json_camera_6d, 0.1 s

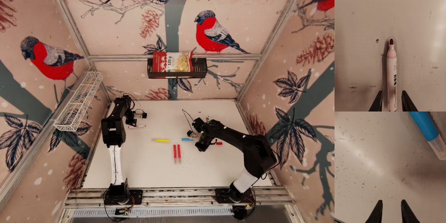R 220 238 870, 1 66 75, 65 -58 49, 26. L -243 94 1015, 18 63 75, 9 75 -65, 26. Camera 881, 0 -64 -77
{"right": {"position": [0.220, 0.238, 0.870], "rotation": [-0.756, -0.487, 0.438, 0.655, -0.576, 0.490], "gripper": 0.026}, "left": {"position": [-0.243, 0.094, 1.015], "rotation": [0.980, -0.184, -0.077, 0.091, 0.753, -0.652], "gripper": 0.026}}

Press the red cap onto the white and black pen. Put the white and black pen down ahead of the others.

{"right": {"position": [0.260, 0.225, 0.875], "rotation": [-0.898, -0.328, 0.293, 0.439, -0.695, 0.570], "gripper": 0.027}, "left": {"position": [-0.243, 0.094, 1.015], "rotation": [0.980, -0.184, -0.077, 0.090, 0.752, -0.653], "gripper": 0.027}}
